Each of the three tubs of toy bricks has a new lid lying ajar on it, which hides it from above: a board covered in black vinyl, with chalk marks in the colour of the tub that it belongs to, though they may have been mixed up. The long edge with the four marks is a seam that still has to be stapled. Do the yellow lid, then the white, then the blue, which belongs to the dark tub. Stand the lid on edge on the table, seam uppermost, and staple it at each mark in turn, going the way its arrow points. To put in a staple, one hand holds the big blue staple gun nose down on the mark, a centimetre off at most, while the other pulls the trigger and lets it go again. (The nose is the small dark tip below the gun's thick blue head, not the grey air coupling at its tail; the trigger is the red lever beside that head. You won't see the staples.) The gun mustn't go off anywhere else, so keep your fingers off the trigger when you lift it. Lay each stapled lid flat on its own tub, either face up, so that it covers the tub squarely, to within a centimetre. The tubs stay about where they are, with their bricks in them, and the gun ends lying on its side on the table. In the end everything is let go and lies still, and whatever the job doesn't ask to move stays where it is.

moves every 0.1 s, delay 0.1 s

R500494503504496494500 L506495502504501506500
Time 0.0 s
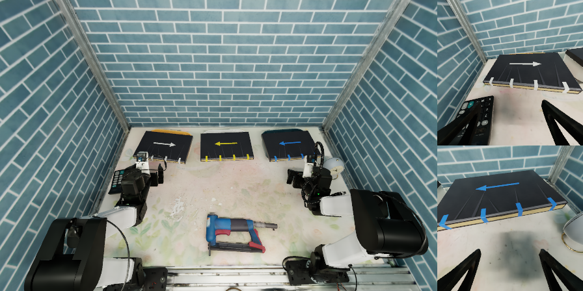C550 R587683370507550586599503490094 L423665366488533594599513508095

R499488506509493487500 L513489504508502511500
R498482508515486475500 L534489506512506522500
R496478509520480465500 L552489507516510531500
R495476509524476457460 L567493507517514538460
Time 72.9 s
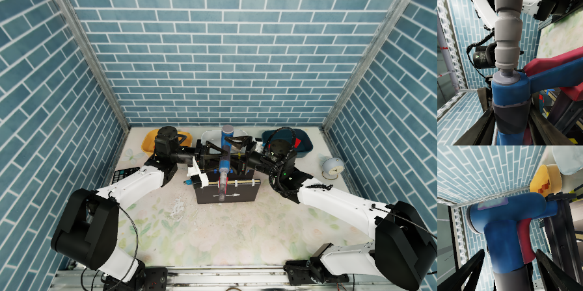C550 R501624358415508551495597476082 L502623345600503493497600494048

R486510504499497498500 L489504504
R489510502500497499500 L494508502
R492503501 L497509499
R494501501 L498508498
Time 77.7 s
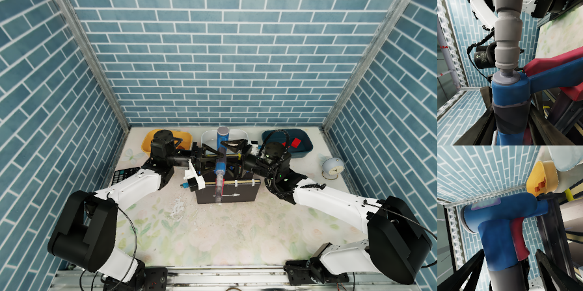C550 R499630357414511549498597474082 L499626345600503495497600496048

R498502503 L502507501
R498500503501501501460 L501507501
R497501503501500501460 L501507502
R498507502498500500466 L501506502
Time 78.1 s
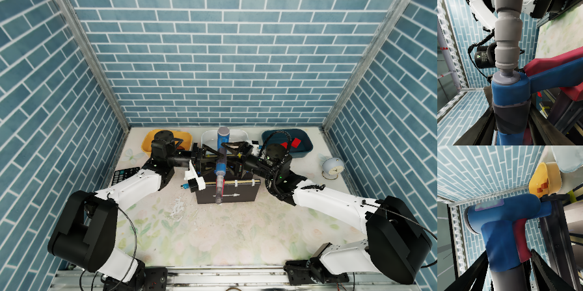C550 R499629357414508551496597478062 L500627345600503495497600497048

R498510502497500499472 L501506502
R498510502497500499472 L501505502
R498510501497500499472 L501505502
R498509501497500499524 L501505501
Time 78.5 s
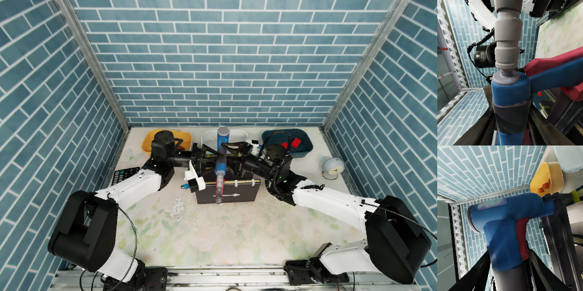C550 R499628357414507551495598479059 L499627345600503495497600498048

R499509501496500499524 L502504501497500501490
R499508500497500499520 L502504500497500501490
R501498499 L501504500496500500490
R502495498499500499500 L501499499495500501490
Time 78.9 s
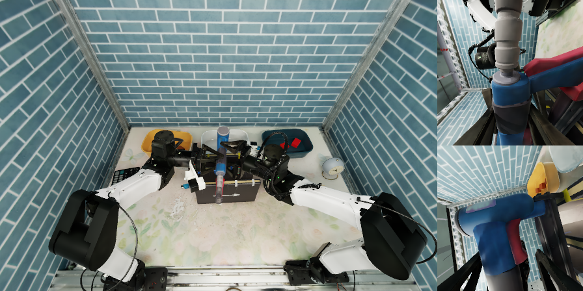C550 R498631357414509550496597476082 L499627345600503495497600499048

R502491498 L501494499495501501490
R497484497499498499500 L497487498495499501490
R491477497500496499500 L492481498496498500490
R478477495501493501500 L480483496498494500490
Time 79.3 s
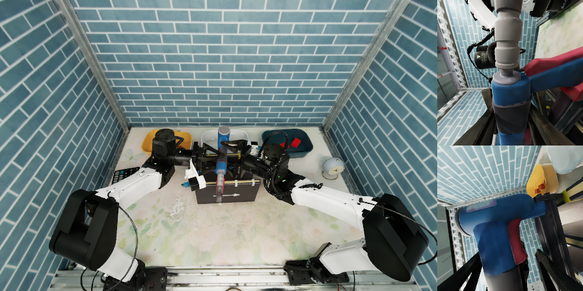C550 R498631358415511551497596474082 L500627346600504495496600496048

R467477494503489502500 L468484495500491499490
R463481496505489503500 L462489495502489499490
R465484497505489504500 L461494496504488499490
R477486498505492504500 L473497496505492499490
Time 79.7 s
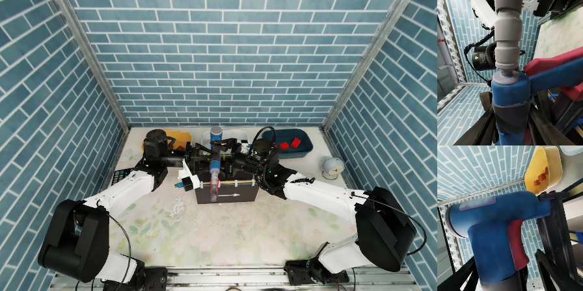C550 R489630357411514543501596471082 L493625345600505501496599491048

R488489500505495504500 L483500497505494499490
R495489501505498503500 L490499498504496499490
R497489501505498503500 L491498498504497500490
R498488501504499503500 L492497499503497500490
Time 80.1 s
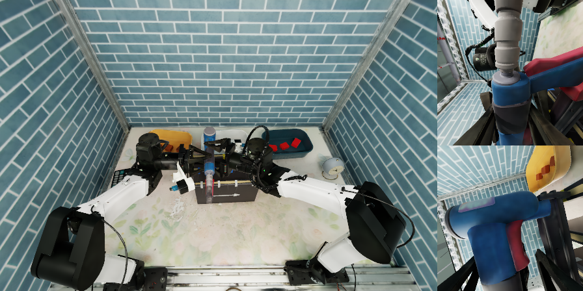C550 R485630356409513540501596472082 L490626344600504505496600493048

R498488501504499502500 L492497499502497500490
R498488501504499502500 L492497499502497500490
R498488501504499503500 L492497499502497500490
R498488501504499502500 L492497499502497500490
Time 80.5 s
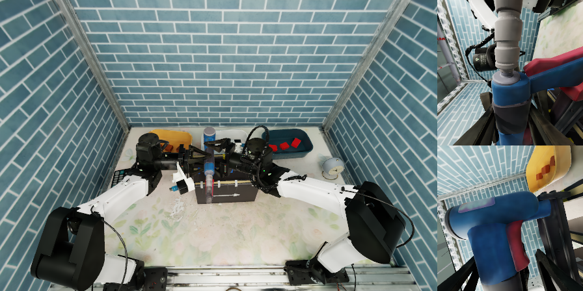C550 R485630356409513539501596472082 L489626344600504505496600493048

R498488501504499502500 L494497500502497500490
R499489501504499502500 L498497500
R499490500504499502500 L500497500
R500492500503499502500 L501497500
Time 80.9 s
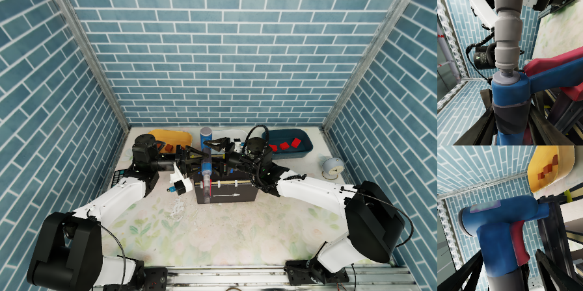C550 R484629356409512539501596473082 L487626344600504508496600492048

R500493501 L501498500
R500494501 L501498500
R500496501 L501498500
L501498499
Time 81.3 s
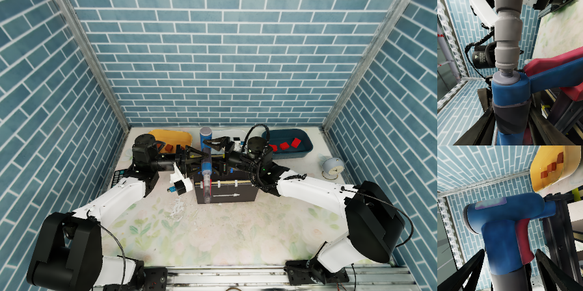C550 R484628356408510538500597475082 L487626344600505508496600493048

L501498499
L501498499
L501498499
L501498499
R501504500 L500501500
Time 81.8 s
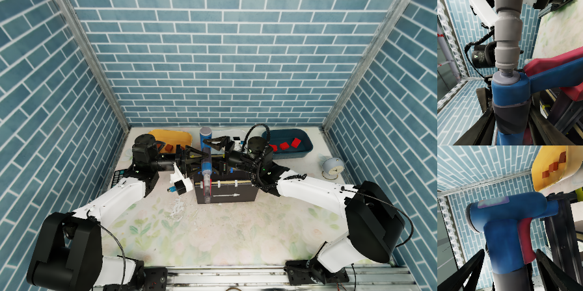C550 R484627356408509538499597476082 L487626344600504508496600493048

R501506500 L500504500503501499490
R501511499 L500507500
R501515498 L501510500501501500490
R502516498 L501509501
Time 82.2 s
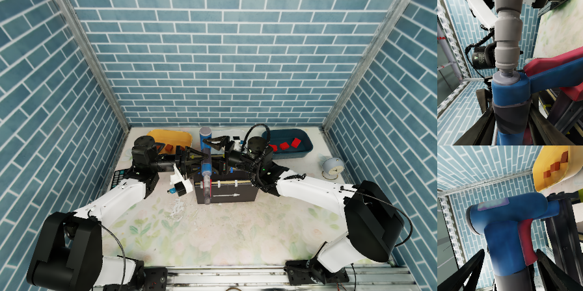C550 R484627356408508538498597477082 L487626344600503509497600496048

R502516497 L501508501
R502513498498501498460 L501507502
R502511498498501498460 L501506502
R503509499498501499465 L501507502497500500490
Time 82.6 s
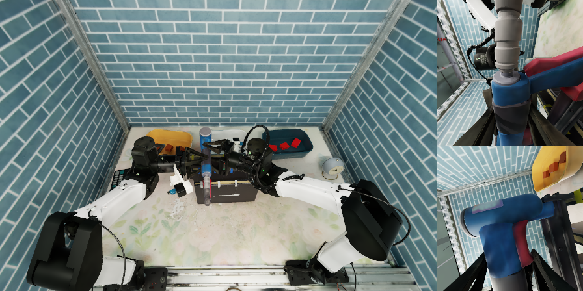C550 R484628356408508538498597477063 L487627344600503509497600498048

R503511499498501498471 L501506502497501500490
R503511499498501498471 L501506502497501500490
R502509498498501498471 L500504502
R502509499497501498523 L500504502497500500490
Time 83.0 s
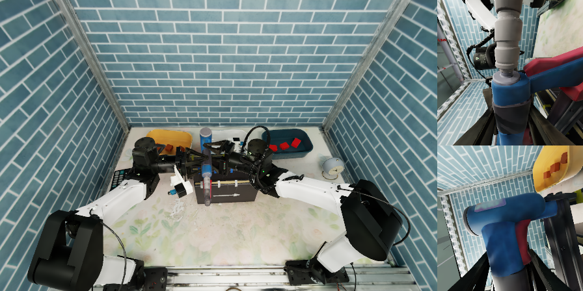C550 R484629356408507539498598478060 L487627344600503508497600498048

R502509499497500498523 L500503501496500500490
R502508499496500498520 L500503501496500500490
L500503501496500501490
R500493499 L500497500496500501490
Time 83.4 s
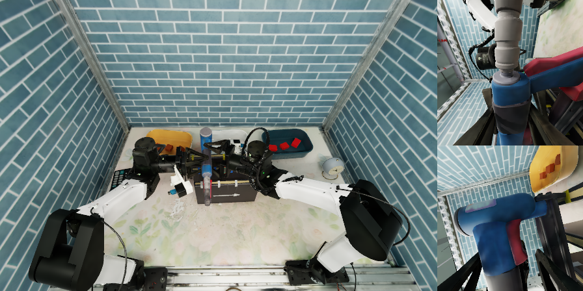C550 R484631356408509539500597477081 L487627344600503508497600498048

R500488499497500499500 L500490500495500501490
R493479498498497499500 L494482500495498501490
R486472498500495499500 L488476499497495500490
R473472497502491501500 L476478497500491500490
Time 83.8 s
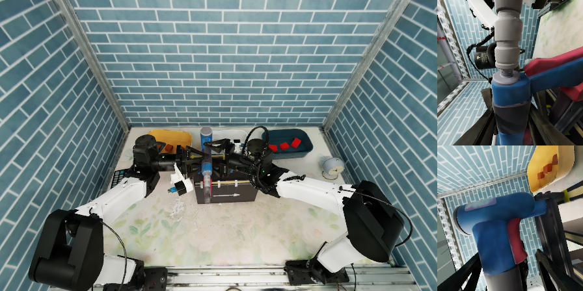C550 R484630356408512538501596473082 L487626344600504508496600494048

R461476495504487503500 L466481497503488500490
R460491495503487502500 L467489497506488500490
R466503496502488501500 L473498495506490500490
R480504497503492501500 L486505495504495500490
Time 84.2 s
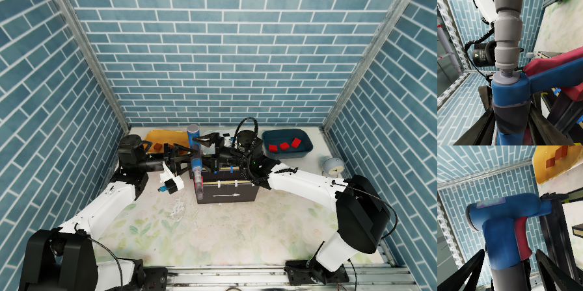C550 R475626356405512530503596473082 L478623345598504519497600491048

R488498498504495503500 L493505496505497500490
R492490498506497504500 L497498496506498500490
R493488499506497504500 L497497497505498501490
R493488499506497504500 L497496498504498501490
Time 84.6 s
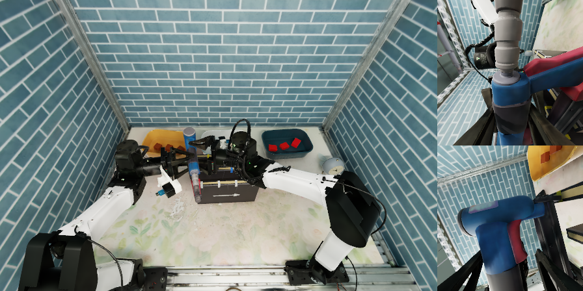C550 R472630356405514527506595471082 L476626344598504521498600491048

R493488499506498504500 L497496498504498501490
R494488499506498504500 L497496498504498500490
R494488499506498504500 L497496498504498500490
R495488500505498504500 L497496498504498500490
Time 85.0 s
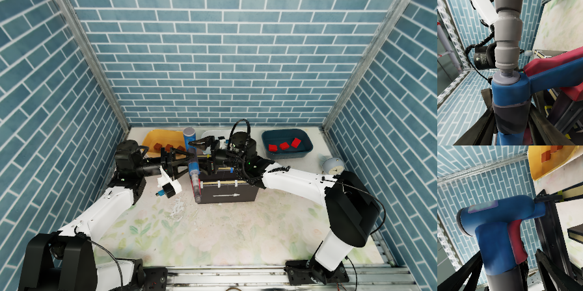C550 R472630355404513526506596471082 L476626344598504521498600492048

R496489500504498503500 L498496499503499500490
R497490500503499502500 L499496500503500500490
R499493500 L500496499
R500497500 L500497499
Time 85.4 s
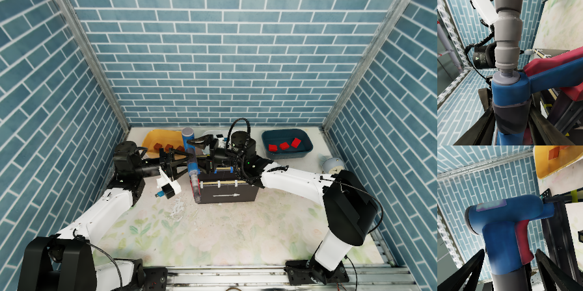C550 R470627355404510525504597475082 L475626344597504523498600492048

L500497499
L500497499
L501497499
L501497499
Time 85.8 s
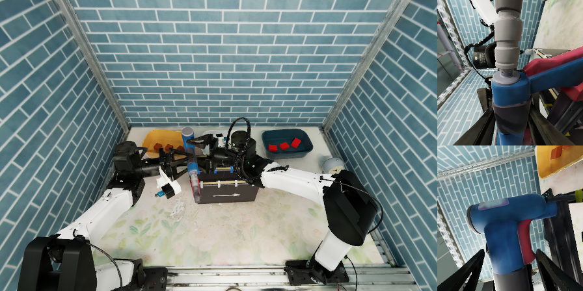C550 R470627355404509525503597476082 L475625344597504523498600493048

L501498499
hold
hold
hold
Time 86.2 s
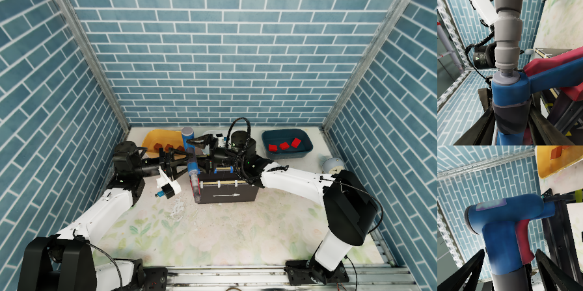C550 R470627355404509525503597476082 L475625344597504523498600494048

hold
R500503500 L500502500
R500506499500501500500 L501505500501500500490
R501511499 L501509500
R501515498 L501514501
R501515498 L501514501
R500514498 L501512502
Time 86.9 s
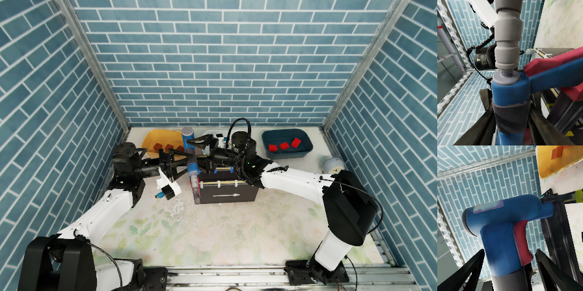C550 R471627355404509525503597476082 L475625343597503522498600497048

R500511499499500499460 L501510503497500501490
R500511499499500499460 L500511503496500501490
R500513500499501499465 L500511503496500500490
R500514500498501498471 L501509502496500500490
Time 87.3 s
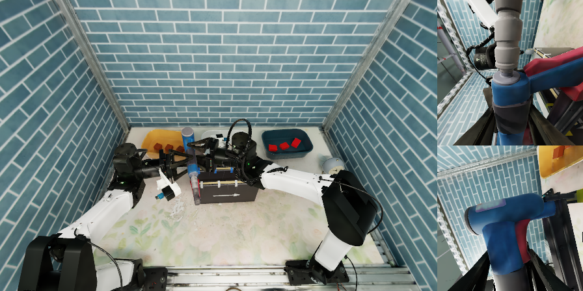C550 R470627355403508525502597477060 L475626343597503522498600498048

R500513500498501498471 L501508502496500500490
R500511499498500498471 L500506502497499500490
R500509499498500498523 L499504502
R500509499498500498523 L499504502
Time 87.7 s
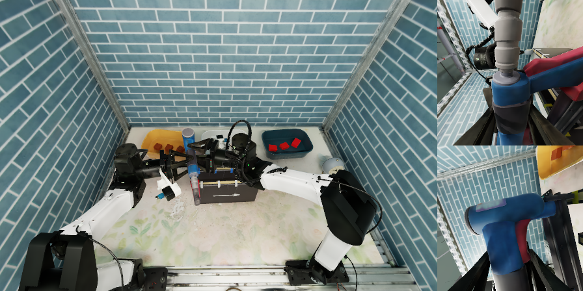C550 R471628355404508526502597477061 L475627343598503522497600497048

R500508499498500499520 L500504501
L500503501
R501490501499500499500 L500494500496499500490
R501481501498501499500 L500485500494499500490
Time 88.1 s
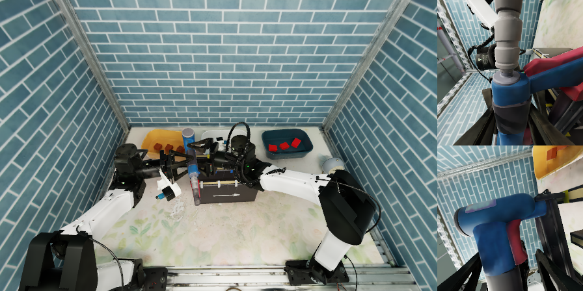C550 R471631355404510525503597476081 L475627343598503522497600498048

R504470493499503499500 L502475490494501500490
R507460485500505500500 L504466480495502500490
R513462467501508502500 L507471462498505500490
R517465456502510504500 L511475448502508500490
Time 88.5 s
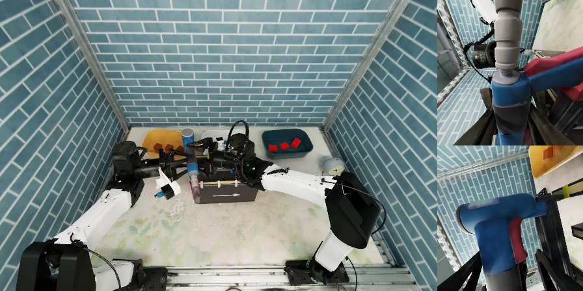C550 R470628352404513526506596473082 L475624342597505522497599490048

R522476450502512504500 L513482440503510500490
R522483453501513504500 L514492436502511500490
R521486457500513504500 L513496439502511500490
R519485460500513505500 L512496442504510499490
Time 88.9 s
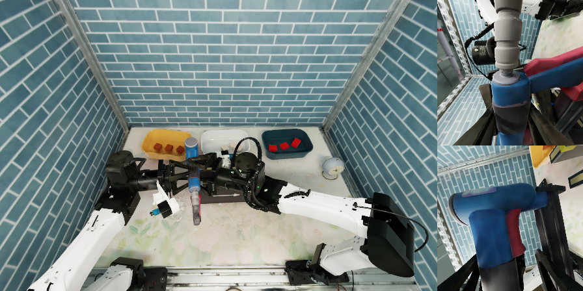C550 R474625332406513531505597474082 L479620325599505515496599490048

R515490474501510505500 L507501458505508499490
R512496488501508505500 L504507473506505499490
R509501501501507504500 L501510489504502499490
R507501505501505504500 L501509494504502499490
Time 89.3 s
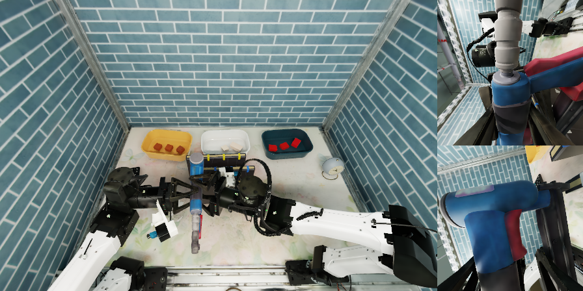C550 R477628321408514536505596474082 L481623312600505508496599491048

R504491505501504506500 L501499496506502499490
R503488504501502506500 L501496496504502499490
R502488504501502505500 L501496496503502499490
R502488503501502505500 L501495496503502499490
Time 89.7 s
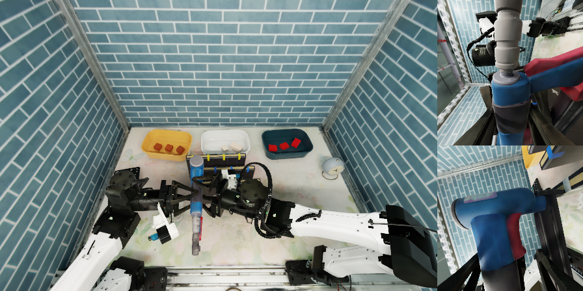C550 R478630322409514538504596474082 L481626312600505508496600492048

R502488503501502505500 L501495496503502499490
R502488503501502505500 L501495496503502500490
R501488503501501504500 L501495496503501500490
R501490502501501503500 L500495496503501500490
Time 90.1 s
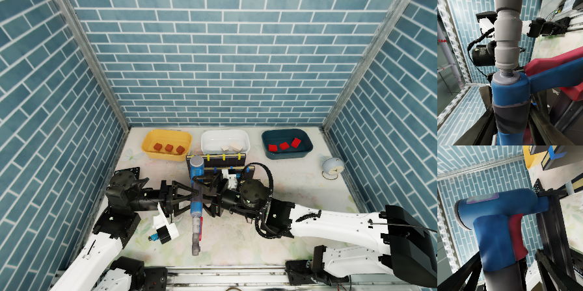C550 R478629322409512539502597474082 L481626312600504508496600492048

R501492502 L500495497503501500490
R501493501 L500496498503501499490
R501494501 L500496499
R501494500 L500496499
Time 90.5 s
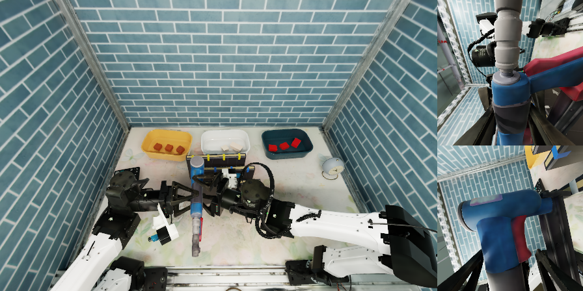C550 R478629322409511539501597474082 L482625311600504507496600493048

R501495500 L500497499
R501495500 L500498499
R500495500
R500496499
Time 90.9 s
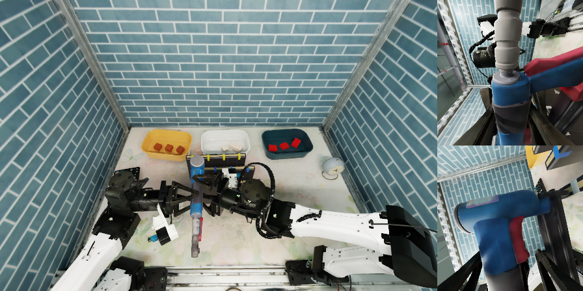C550 R478628322409510539500597475082 L482625311600504507497600495048

R499498499
R500498500
hold
hold
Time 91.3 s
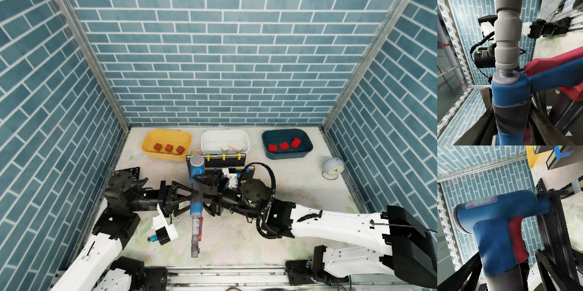C550 R478628322409510539500597475082 L482624311600503506497600496048

hold
R501496502 L500499502
R502494504 L501497502498500501490
R502496505 L501498504
R502501507 L501499507
R501507506 L501499508
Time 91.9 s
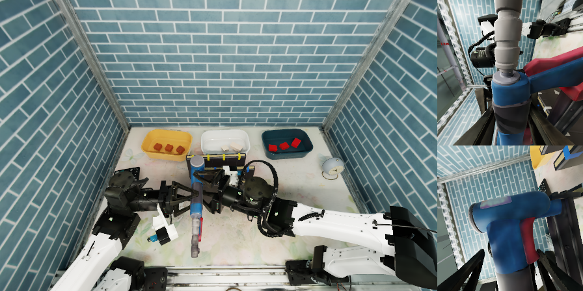C550 R479625323409508540498597476082 L482625311600504506497600494048

R500509505 L501501507
R499507503 L500499505
R498506502 L500499504
R498506501 L500499503
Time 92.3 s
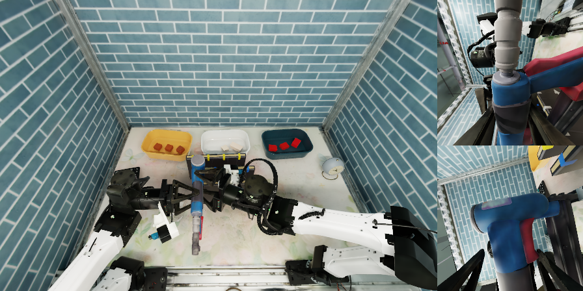C550 R479626325409509541499597475082 L482625312600504506496600494048

R498506501 L500499503
R498506501 L500499503
R498506501 L500499503
R498506500 L500498502
R498504500 L500497501
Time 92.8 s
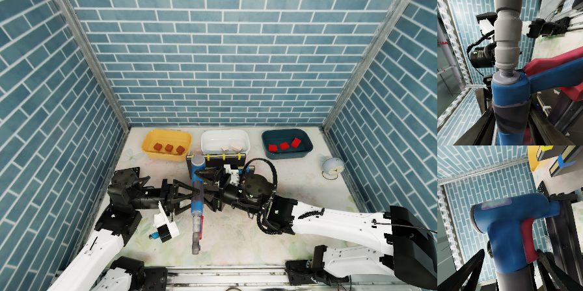C550 R479626325409509541499597475082 L482626313600504506496600493048

R498503499 L500497500
R499504499 L500497500
R500505499
R500505499
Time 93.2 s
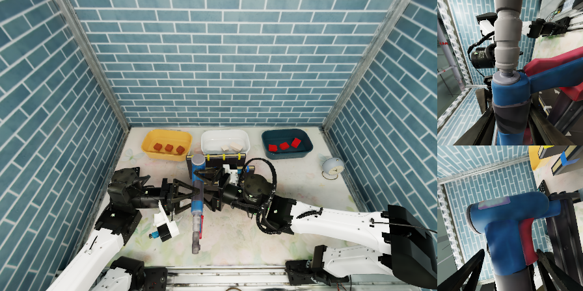C550 R479626325409509540498597475082 L482625313600504506496600494048

R500504500
R500504500
R500504500
R501503500
R501503500
R501503500
R501506499499500500500 L500503500
R501509499 L500506500501499500490
R501512499 L500510500
